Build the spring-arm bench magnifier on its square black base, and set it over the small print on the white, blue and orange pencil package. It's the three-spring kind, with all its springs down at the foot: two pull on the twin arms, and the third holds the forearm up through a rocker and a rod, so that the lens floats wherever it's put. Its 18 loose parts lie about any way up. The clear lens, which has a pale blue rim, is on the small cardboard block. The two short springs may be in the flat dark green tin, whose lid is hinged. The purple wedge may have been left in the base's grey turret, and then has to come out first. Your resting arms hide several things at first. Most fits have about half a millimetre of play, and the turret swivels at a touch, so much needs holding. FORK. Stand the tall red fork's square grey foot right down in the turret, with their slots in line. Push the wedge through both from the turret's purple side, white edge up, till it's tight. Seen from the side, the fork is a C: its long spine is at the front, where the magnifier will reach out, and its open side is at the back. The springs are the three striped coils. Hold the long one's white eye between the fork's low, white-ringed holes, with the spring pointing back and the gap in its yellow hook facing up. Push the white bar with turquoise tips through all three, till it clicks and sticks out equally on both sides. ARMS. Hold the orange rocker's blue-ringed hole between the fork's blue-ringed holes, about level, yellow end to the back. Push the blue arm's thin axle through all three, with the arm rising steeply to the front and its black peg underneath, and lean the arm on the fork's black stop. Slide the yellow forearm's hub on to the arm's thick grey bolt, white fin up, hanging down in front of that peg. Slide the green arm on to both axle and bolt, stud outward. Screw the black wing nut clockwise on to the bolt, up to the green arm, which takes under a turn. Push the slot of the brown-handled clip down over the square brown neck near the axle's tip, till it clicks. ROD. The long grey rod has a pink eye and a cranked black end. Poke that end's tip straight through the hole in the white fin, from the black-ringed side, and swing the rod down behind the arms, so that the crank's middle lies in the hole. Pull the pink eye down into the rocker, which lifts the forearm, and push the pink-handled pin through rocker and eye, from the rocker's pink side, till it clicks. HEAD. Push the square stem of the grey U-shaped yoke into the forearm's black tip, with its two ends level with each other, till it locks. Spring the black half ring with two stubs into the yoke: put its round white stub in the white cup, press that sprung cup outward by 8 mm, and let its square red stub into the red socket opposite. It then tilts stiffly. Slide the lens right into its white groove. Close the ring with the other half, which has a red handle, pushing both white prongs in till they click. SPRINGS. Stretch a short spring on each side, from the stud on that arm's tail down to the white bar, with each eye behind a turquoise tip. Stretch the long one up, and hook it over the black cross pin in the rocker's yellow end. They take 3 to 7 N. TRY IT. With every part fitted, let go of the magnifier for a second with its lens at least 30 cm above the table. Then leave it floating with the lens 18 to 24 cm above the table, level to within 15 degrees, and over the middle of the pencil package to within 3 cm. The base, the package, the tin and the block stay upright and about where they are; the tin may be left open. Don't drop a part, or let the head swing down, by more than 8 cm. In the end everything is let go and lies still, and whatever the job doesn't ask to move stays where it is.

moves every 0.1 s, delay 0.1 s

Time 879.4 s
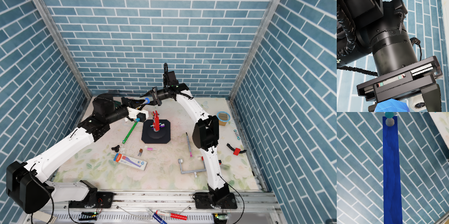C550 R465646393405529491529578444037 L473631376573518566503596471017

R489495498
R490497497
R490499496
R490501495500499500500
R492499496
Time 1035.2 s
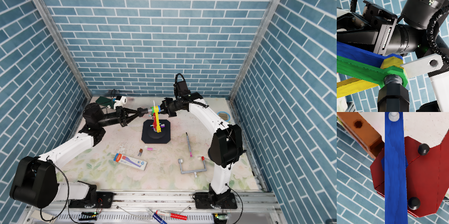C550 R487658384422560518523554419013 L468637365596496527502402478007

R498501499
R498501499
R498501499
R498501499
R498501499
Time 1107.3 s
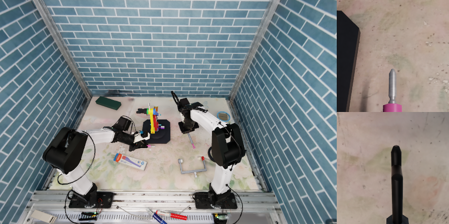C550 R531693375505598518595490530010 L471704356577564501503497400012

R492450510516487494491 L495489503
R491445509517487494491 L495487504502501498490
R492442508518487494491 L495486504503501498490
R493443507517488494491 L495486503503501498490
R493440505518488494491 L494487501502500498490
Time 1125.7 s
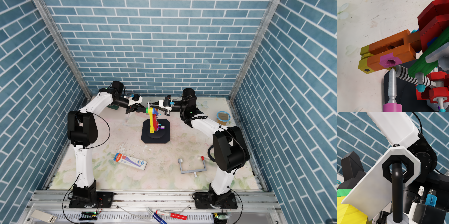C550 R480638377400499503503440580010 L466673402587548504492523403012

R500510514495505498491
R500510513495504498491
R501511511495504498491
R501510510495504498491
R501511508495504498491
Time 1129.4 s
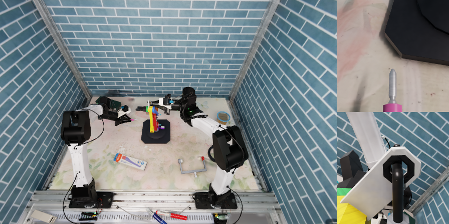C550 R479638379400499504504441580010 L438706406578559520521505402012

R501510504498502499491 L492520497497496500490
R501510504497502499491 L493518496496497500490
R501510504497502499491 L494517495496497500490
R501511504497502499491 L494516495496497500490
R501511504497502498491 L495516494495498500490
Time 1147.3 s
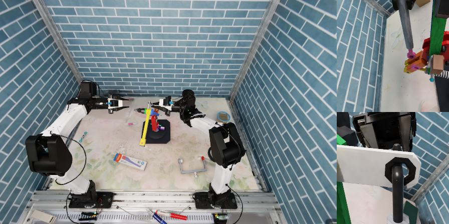C550 R480645384400500508506445583010 L449647389589533532502568427034

R504503511500505502491 L499542496472499498500
R504503511499504501491 L499544495472499498500
R504503510499504501491 L496550498470497498500
R503500508500504501491 L500545492472499497500
R502497506500504501491 L500547490471499497500
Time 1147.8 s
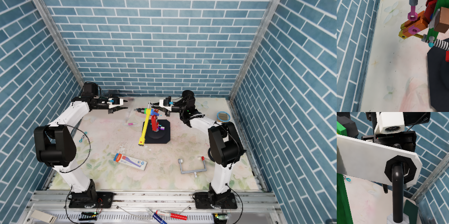C550 R480647384400500508507445584010 L442661398584541535507555417034

R502495505501503501491 L499546489471498496500
R502495505 L496551492470497496500
R501496503 L500545487472499496500
R501496503 L500545486472499496500
R501496502 L501545484472498496500
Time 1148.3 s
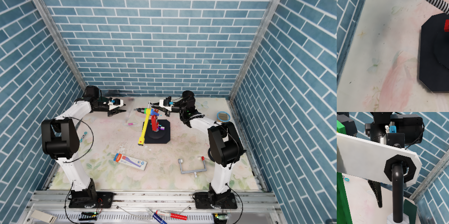C550 R480647385400499509508445583010 L437672403581547535513545411034

R501497502 L498551485470497496500
R500497501 L501545482472498495500
R500497501 L501546481472498495500
R500497501 L501546479472498495500
R500497501 L501547479472498495500
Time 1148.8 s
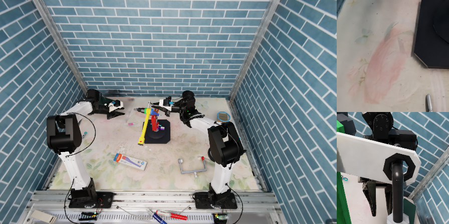C550 R480647385401499510509445583010 L432684406577554535519533408034

R500497501 L503544477473499494500
R500497500 L506540474474500494500
R500497500 L508534473476500493500
R500497500 L510530473477501493500
R500497500 L511528473477501492500
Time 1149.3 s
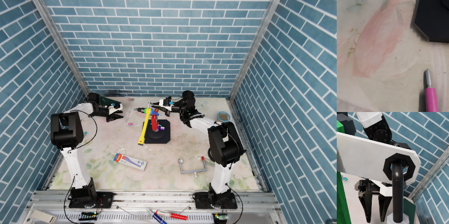C550 R480646385401499510509445583010 L427695408574559533524524406034

R500498500 L512527473478501492500
L513525471478502492500
L514523470479502492500
L514523471479502492500
L514523470479502491500
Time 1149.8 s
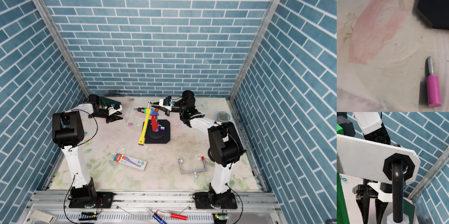C550 R480646385401499510509445583010 L424700409572561532526519405034

L515522471480502491500
L516519470480502491500
L517516470481503491500
L518514470482503492500
L518514470482503492500
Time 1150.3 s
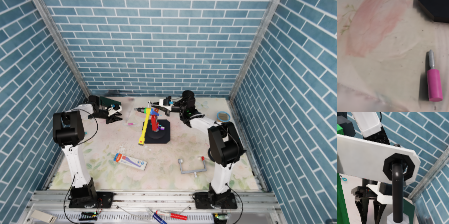C550 R480646385401499510509445583010 L423702409572561532527517405034

L518514470482503492500
L518514470482503491500
L518513471482503491500
L516510473484503492500
L513505477487502493500
L511501482490502495500
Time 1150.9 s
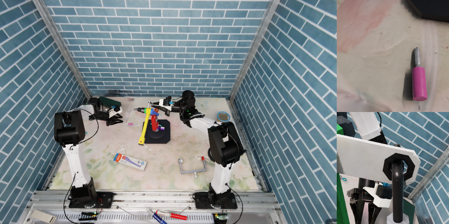C550 R480646385401499510509445583010 L425705406575561526527508404034

L508501486493501497500
L504501490495501498500
L501501494
hold
L498499501
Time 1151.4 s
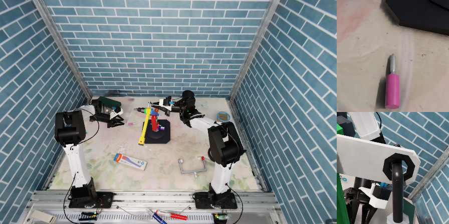C550 R480646385401499510509445583010 L427706401578560520526499403034

L498499502
L498499503
L498499503
L498499503
L499499503
L499499503
L499499503
L499499503
L499499502
hold
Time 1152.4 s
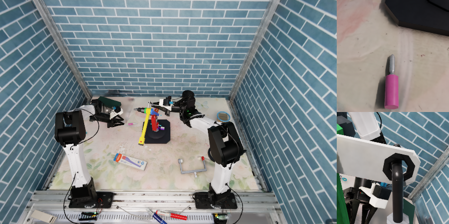C550 R480646385401499510509445583010 L427705402578560520525499403034

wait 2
L503505503501500501500
L506511506
L508514506501500502500
L510517504
L511516502
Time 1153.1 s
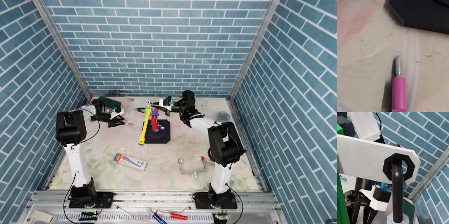C550 R480646385401499510509445583010 L429707403578560521525502403034

L510516500
L509518499497499501500
L509519498496499501500
L508519498496499502500
L508516497496498502500
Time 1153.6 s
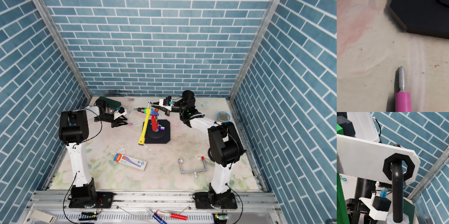C550 R480646385401499510509445583010 L432710405578559521523504403034

L507514497496498502500
L506515496496498502500
L506515495496499502500
L505517494495499502500
L504516493495499502500
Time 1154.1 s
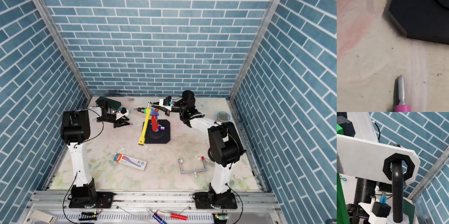C550 R480646385401499510509445583010 L435711406578559521523504403034

L502514494495499502500
L501512494496498502500
L500511495496498502500
L500511495496498502500
L500510495496499502500
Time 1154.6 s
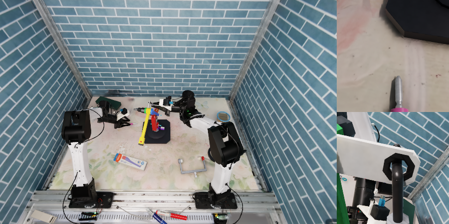C550 R480646385401499510509445583010 L436713405578559520523503403034

L500509495497499502500
L500507496497499502500
L500504497
hold
hold
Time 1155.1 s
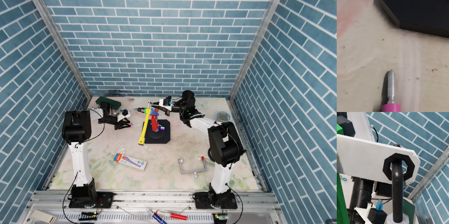C550 R480646385401499510509445583010 L436715404577561519524500403034

hold
hold
L500499500501501500472
L500499500501501500472
L500499500501501500486
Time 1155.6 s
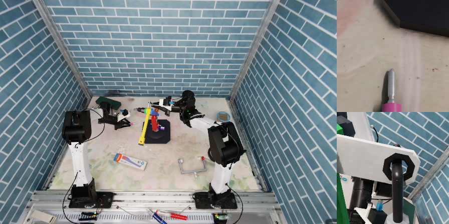C550 R480646385401499510509445583010 L436715404577561519525500403016

L500499500500500500494
L500499500500500500494
L500499500500500500494
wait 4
L500489500
L500480500
L500465500
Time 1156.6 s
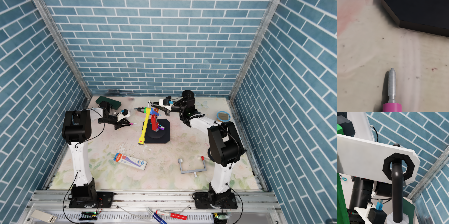C550 R480646385401499510509445583010 L436715403577562518525498403012

L500450502
L506445505508503499490
L513447507512506498490
L519456505514509497490
L522463504514511496490
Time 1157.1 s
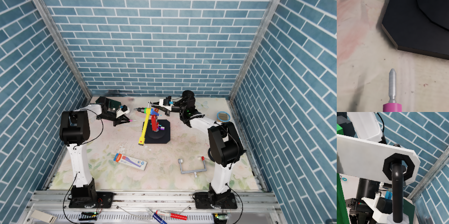C550 R480646385401499510509445583010 L437705404577561518522501402012

L529456503517513495490
L534447504521515494490
L538439503523515493490
L540434503524516492490
L535437501523514492490
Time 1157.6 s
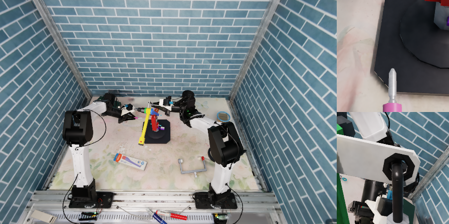C550 R480646385401499510509445583010 L449696404580558515506516402012

L531442500521513492490
L527449498518511492490
L525451499517510492490
L524452500517509493490
L524451500517508493490
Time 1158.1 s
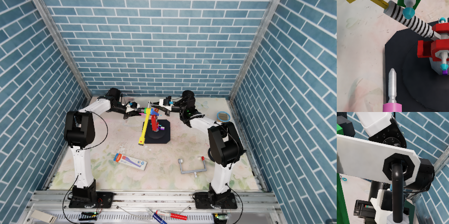C550 R480646385401499510509445583010 L460686403585552512494531405012

L520455500514506494490
L516461500512504494490
L512466500510503494490
L508470501509502495490
L505472500507502495490
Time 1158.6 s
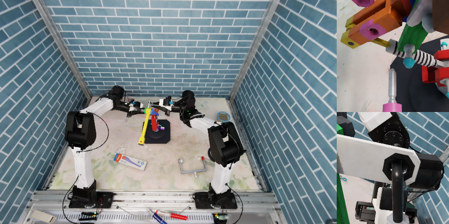C550 R480646385401499510509445583010 L465681403586550511489539408012

L504474500506502495490
L504474500506502495490
L504474500506502495490
L504474500506502495490
L503475500506501496490
L502480501505501497490
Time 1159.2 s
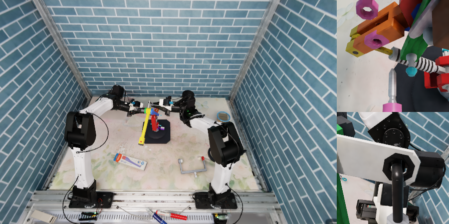C550 R480646385401499510509445583010 L466677402588547511489542410012

L502488502503500498490
L501497502
L500504501
L500505500
L500505500
